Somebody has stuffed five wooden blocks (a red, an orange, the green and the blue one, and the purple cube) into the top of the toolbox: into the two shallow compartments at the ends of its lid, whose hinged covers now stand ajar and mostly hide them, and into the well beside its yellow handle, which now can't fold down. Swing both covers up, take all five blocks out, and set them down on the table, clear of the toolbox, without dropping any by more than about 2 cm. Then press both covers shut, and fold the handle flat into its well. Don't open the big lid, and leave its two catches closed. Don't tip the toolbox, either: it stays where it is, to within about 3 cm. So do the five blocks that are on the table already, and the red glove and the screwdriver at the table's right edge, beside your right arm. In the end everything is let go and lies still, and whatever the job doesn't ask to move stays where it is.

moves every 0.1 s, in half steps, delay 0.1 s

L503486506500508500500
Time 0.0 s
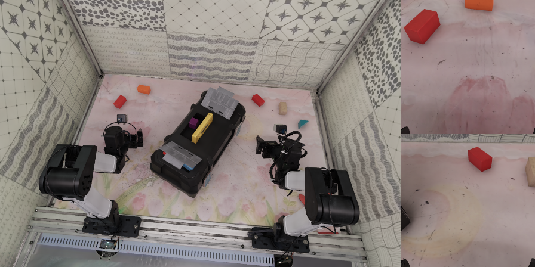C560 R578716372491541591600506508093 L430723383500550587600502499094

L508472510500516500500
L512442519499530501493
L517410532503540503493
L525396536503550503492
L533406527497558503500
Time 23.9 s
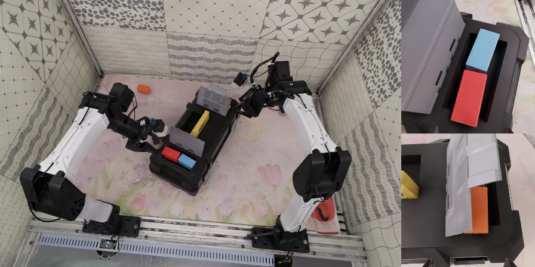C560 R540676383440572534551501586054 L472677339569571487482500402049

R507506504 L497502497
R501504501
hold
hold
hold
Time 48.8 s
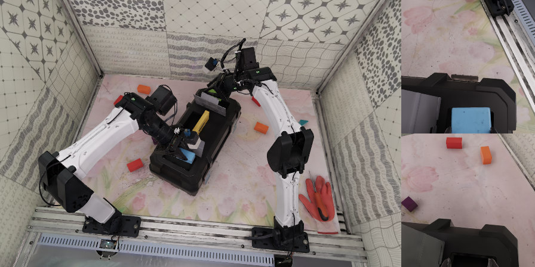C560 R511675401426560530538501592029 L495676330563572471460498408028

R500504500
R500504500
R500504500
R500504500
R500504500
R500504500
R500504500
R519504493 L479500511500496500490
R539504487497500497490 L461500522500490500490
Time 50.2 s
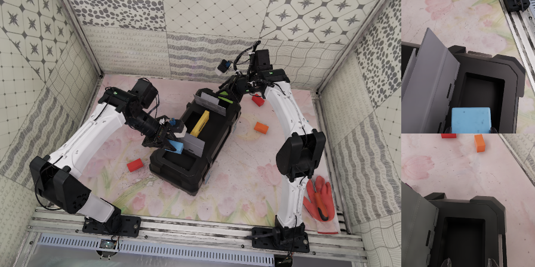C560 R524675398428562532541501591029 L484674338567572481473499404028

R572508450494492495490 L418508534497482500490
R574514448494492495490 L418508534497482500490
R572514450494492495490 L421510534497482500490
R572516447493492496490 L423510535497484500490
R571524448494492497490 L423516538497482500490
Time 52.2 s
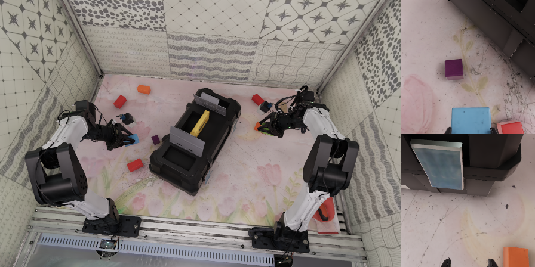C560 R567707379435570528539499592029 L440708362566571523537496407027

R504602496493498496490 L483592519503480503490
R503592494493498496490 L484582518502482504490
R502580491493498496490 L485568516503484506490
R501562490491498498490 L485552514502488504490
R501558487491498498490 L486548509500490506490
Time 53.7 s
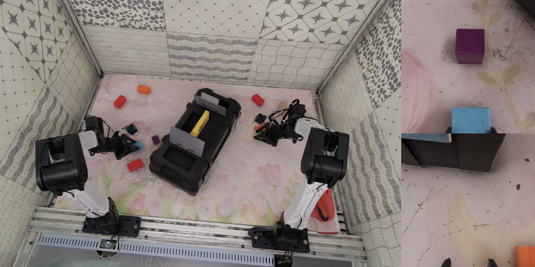C560 R568726380436571530539496592029 L439728365563570533548499412027

R497536476486498501490 L492528488493498505490
R496536475486498501490 L492528488493498505490
R497532479487498499490 L492524488494498503490
R498522482490498499490 L493514493
R501510490494500500490 L494506500
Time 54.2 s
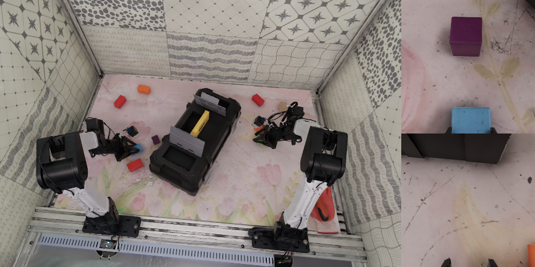C560 R568730379436572527538499592029 L439731364563571532548497413027

R500502494 L497504497
L499504499
L499504499
L500504497
L499504499
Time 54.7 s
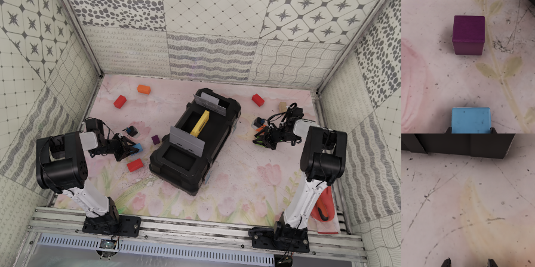C560 R568731378436573526538501593029 L438731364562571533549497413027

L499504499
L499504499
L500504497
L499504499
L499504499
R500498500500500500523 L499504499499500501523
R500498500500500500523 L499504499499500501523
R500498500500500500516 L501500499499500501516
L503490503
L504486504
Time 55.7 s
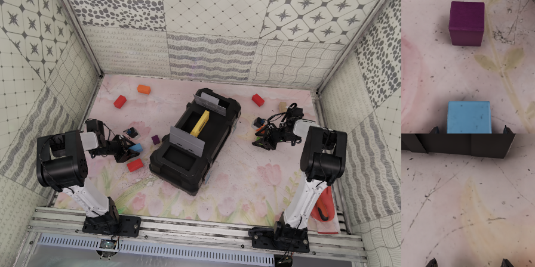C560 R568731378436573525538501593050 L438734363561573531549496413049

L504486504
R501476501 L504464504
R501454501 L504442504
R499414501 L506400511504504496500
R497376503507500501500 L509370519504508496500
R493346499511502502500 L518352527502520491500
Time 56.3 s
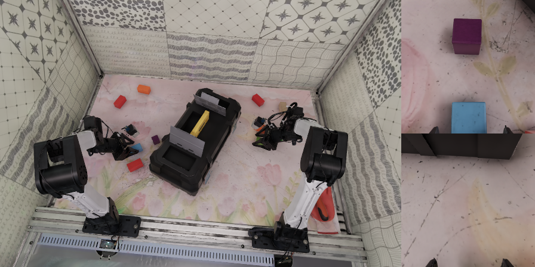C560 R567727376436573523538504592050 L437725364561573532549498413049

R489340488509504505500 L532352524499530489500
R478346477505506507507 L550360513494540486508
R466352472501508511507 L565370499488546484508
R448358472501508514507 L581386482484550482508
R432358474502506515500 L592390467485550481500
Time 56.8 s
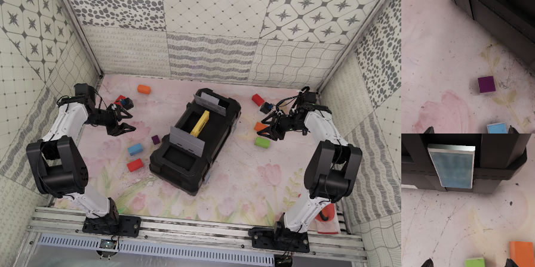C560 R566700375436571529541499591057 L441695375567570526531505405057

R415368480505506515507 L609404448485550481507
R404378487505508515505 L620414439486548482505
R405404495504508514506 L613440435485538484506
R412424505505508512500 L599458438486530485500
R423440517506510508500 L586470446488524489500
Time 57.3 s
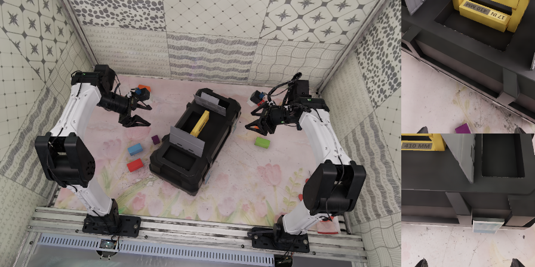C560 R549681370432567530542503591066 L462678368575566501500501400066

R449452521509510505500 L559474464492514490500
R449456530513510504500 L559476464495510490500
R442460537516510503500 L567478461498508490500
R438460539517508502500 L569480460500506492500
R436468550517506502500 L573488452500504492500
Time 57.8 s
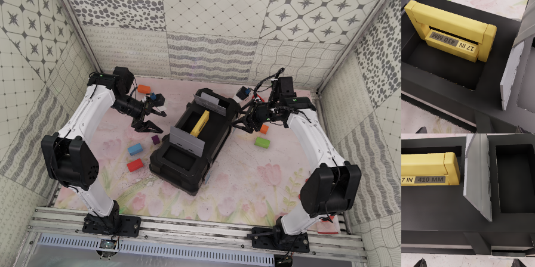C560 R536679370431566529544507589067 L475678360576564490489498401067

R440478564517508502500 L570494455500498492500
R458486562516508501500 L552496469498496493500
R462492557513506501500 L546492479501494493500
R467486554513506501500 L539492487503494494500
R481472563516504501500 L517490472501494496500
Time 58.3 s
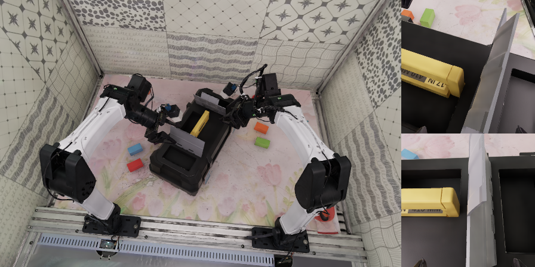C560 R527680376431566531546506589067 L486678351577562487486496401067

R497466570514504502500 L501482460
R512464576513502501500 L482476451
R522468574510502501500 L476474443
R531482573508500500500 L470484438
R530492568507498501500 L467494435
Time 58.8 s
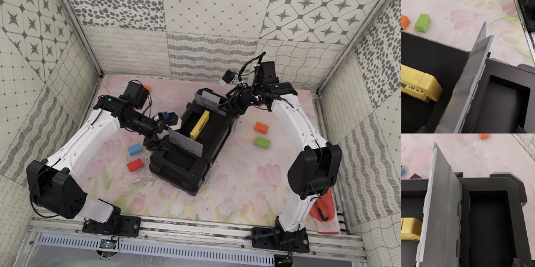C560 R527676388432565535548503588067 L485676342578561489487499401067

R527506562507496501500 L466508437
R524514560507496501500 L466518439
R521524554507496501500 L469530445
R518528554509496502500 L473536449
R514532547509494502500 L479540457
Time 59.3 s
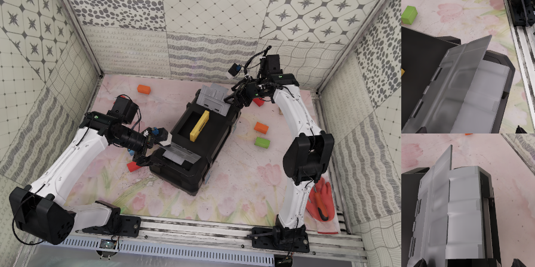C560 R534681399433565534549505587067 L478679330578562489489497401067

R509532546511494502500 L484542464
R505528539514496502500 L492542479
R500524535516496503500 L498540487504502496500
R497524527516496503500 L501536499507502495500
R498530523513496504500 L504532504507502495500
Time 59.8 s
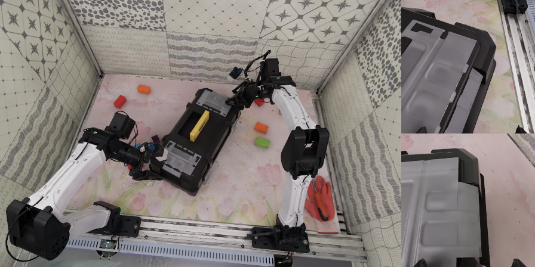C560 R536689403432566533548506587067 L475689323577562488488496401067

R498524520511496502500 L502528504
R502524515508500497500 L497526503
R505524515507502493500 L494524500495498506500
R509526514505502491500 L493524499492496509500
R511526512504504490500 L493524499492496509500
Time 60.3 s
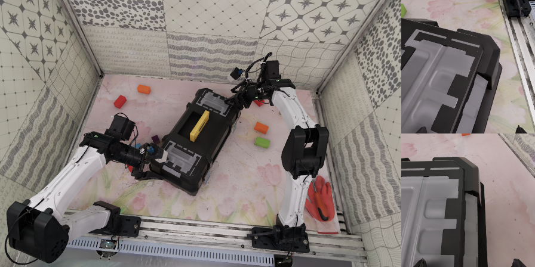C560 R535689404428560534546505589067 L476689324580558490486502401067

R511526512504504490500 L493524499492496509500
R511500512502504491500 L493512499492496509500
R510476509501504490500 L491500498492496509500
R523452502500504492500 L491488498492496509500
R527434494 L491480498492496509500
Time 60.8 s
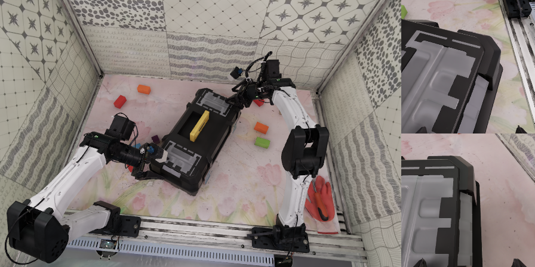C560 R536688405430562536547502588067 L476689324581558490486502401067

R526426486 L493474496493496507500
R522438488 L496474499496498504500
R539436478501498501526 L500456500
R552428466502496504526 L503438503
R542434471504496504514 L506440505
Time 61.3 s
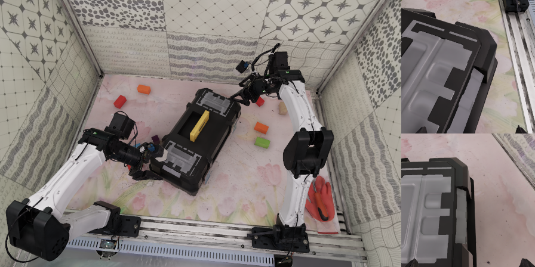C560 R542680403433565536549502587085 L474688323577563488488497401067

R523444478505494507500 L506456503503500494500
R495450482506492508500 L504474498
R481448485509490508500 L506478500
R480450490510492509500 L507478501503502494500
R480452493510492509500 L507478504503502494500
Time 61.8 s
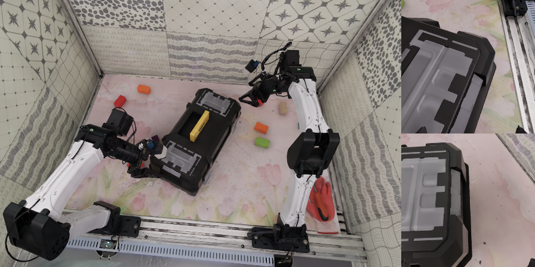C560 R549678401435567535550503587092 L474684323577563489488496401067

R481458494510494509500 L507478504503502494500
R486462495510496507500 L507482501503502494500
R491474495507498504500 L506488497
R497482500 L504492496
R500492503 L503494497
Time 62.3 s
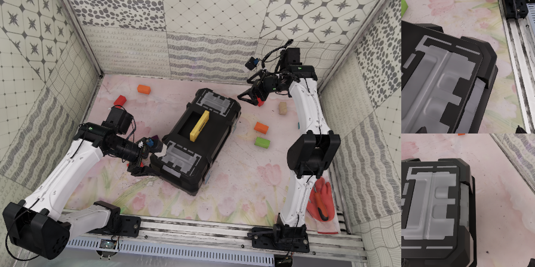C560 R546673400431563535547502588092 L475682324577562489488498401067

L501494499
R503504503 L501496499
R501504501
R501506501
R503506500
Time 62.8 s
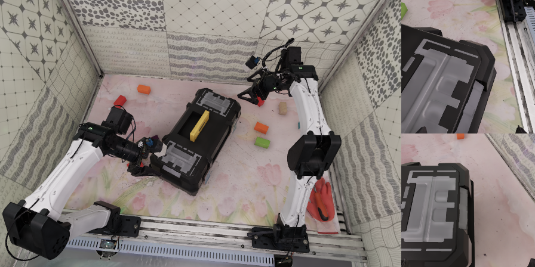C560 R546672401431562536547501588092 L475681324578561489488497401067

R501506499
R501506499
R501506499
hold
hold
hold
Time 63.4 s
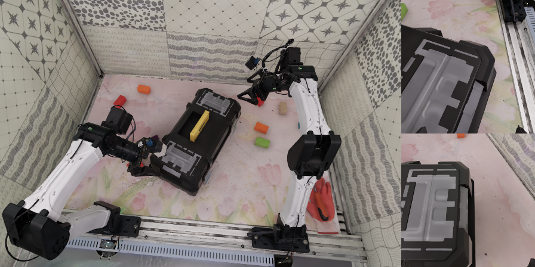C560 R546673401431563536547501588092 L475681324578561489488498401067

hold
hold
hold
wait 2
R485506502499504499487
R466512505497506497487
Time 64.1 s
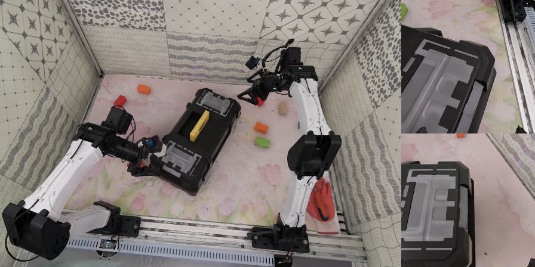C560 R546673401431563536547501588090 L475681324578561489488498401067

R442518507497512497464
R424520512498516496471
R434518516501518496485
R436514526503522494469
R438514530503524494469
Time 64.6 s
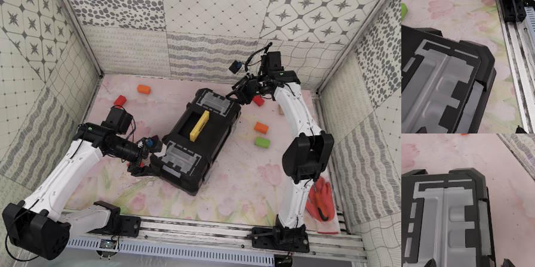C560 R533678399435567536551503586045 L475681324578561489488498401067

R441516530501524496483
R441528527501524496484
R443544527498524496485
R466540526500520497494
R483544528501516499496
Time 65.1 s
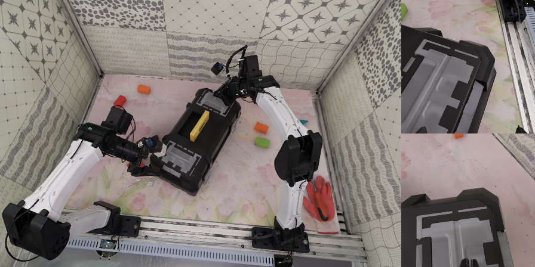C560 R519681400441569542560501580004 L475681324578561489488498401067

R497556527501512499500
R503560524501510499500
R501554520503506500500
R498534520
R499526516
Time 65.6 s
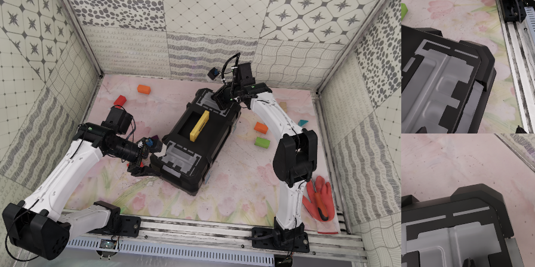C560 R517689402444568546564501577000 L475681324578561489488498401067

R502526510
R503528506496502496500
R503528506496502496500
R503528506496502496500
R503526506
R510526501
